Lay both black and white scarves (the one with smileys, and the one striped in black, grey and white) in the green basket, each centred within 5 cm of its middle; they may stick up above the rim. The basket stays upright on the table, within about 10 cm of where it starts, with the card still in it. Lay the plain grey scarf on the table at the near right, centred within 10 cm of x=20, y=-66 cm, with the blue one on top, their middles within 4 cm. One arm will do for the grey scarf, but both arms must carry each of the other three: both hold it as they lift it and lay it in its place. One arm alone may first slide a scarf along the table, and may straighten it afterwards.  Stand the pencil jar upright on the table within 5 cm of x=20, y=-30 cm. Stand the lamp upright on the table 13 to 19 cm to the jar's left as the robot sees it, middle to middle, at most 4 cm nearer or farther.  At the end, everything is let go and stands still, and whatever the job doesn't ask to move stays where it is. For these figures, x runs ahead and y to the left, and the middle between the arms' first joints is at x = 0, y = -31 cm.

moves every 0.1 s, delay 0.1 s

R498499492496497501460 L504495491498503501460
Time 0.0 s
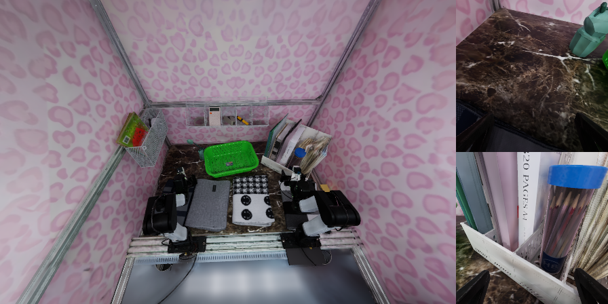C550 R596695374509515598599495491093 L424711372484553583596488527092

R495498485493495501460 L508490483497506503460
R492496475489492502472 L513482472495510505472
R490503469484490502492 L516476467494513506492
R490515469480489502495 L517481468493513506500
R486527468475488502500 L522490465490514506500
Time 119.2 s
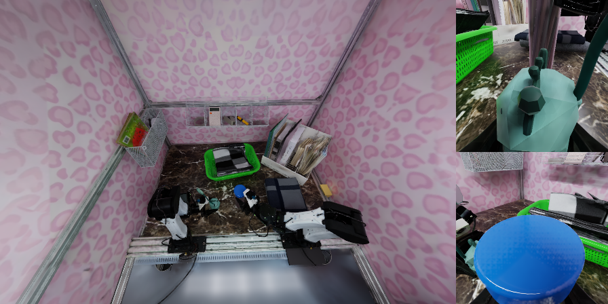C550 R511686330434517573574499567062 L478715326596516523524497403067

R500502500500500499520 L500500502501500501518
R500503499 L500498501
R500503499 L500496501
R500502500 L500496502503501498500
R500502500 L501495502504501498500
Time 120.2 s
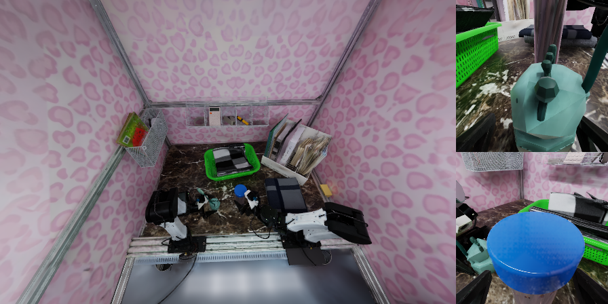C550 R513686327434516573574498567089 L474714328594519528528502404089

R521501480 L483500480491497506500
R518503487498502498500 L488502478490495507500
R516504490498503497500 L490501482490493508500
R516503488498502497500 L485500489491487509500
R515502489498502497500 L485503492489485509500
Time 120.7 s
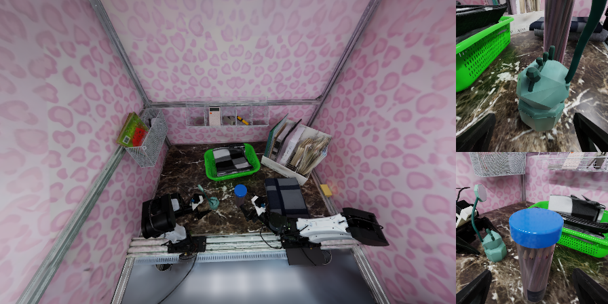C550 R520683319433514573573499568089 L466712327589528537537504407089

R512504493498502497500 L489506493488487506500
R511506494498502496500 L490507495487488505500
R509506494498501496500 L490507496488488504500
R509504493499501497500 L490506497489488504500
R508502495 L491506496490489503500
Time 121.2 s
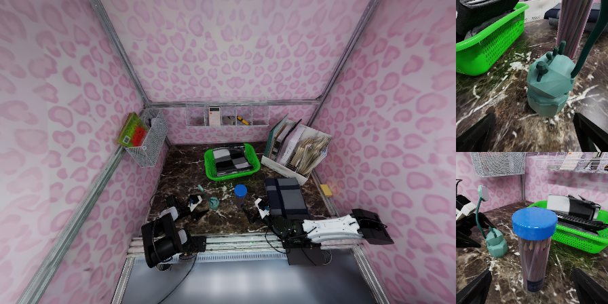C550 R523681316433515573574498568089 L461710326579537548550505414089

R508502495 L491507496489489503500
R508501495 L491508496489489503500
R506501495 L493508495491491502500
R505502497 L496508495492494501500
R503503499 L498509495492496500500
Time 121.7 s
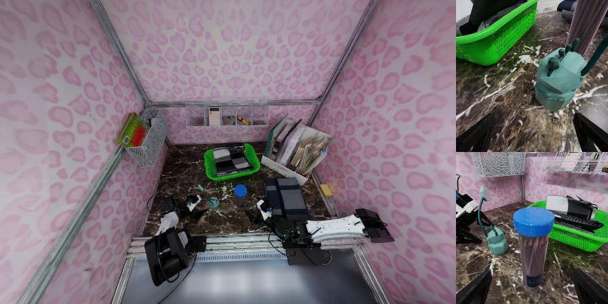C550 R525680314434515573574498567089 L458710326572543554559504419089

R502502500 L499508495493497499500
L499507496494497499500
L500506496495498499500
L500505496496498500500
L500504498497499500500
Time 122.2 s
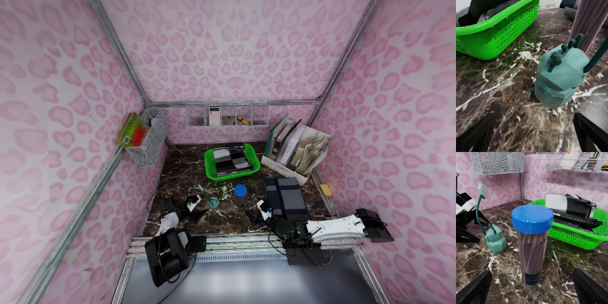C550 R526681315434517574574497567089 L458711325571545554561500420089

L500502499
hold
hold
hold
hold
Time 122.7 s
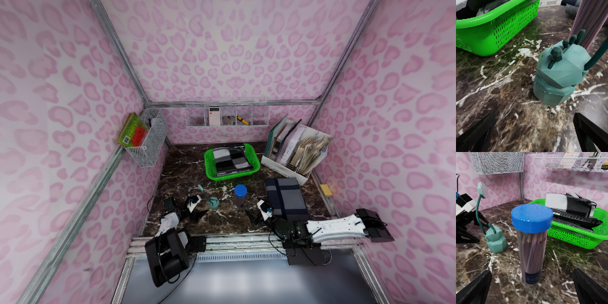C550 R526681314435517574574497567089 L458712325570547554561498421089

hold
hold
hold
hold
hold
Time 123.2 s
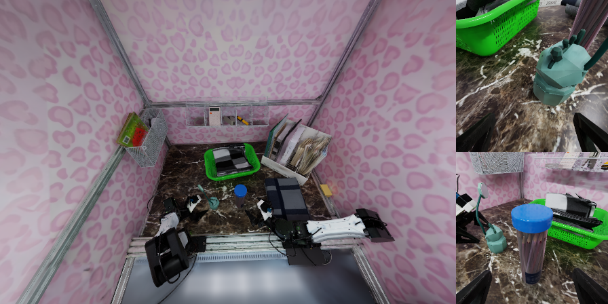C550 R526681314435517574574497567089 L458712325570547554561498421089

hold
hold
hold
hold
hold
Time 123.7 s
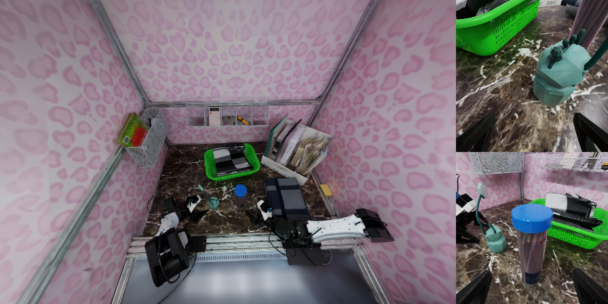C550 R526681314434517574574497567089 L458712325570547554561498421089

done
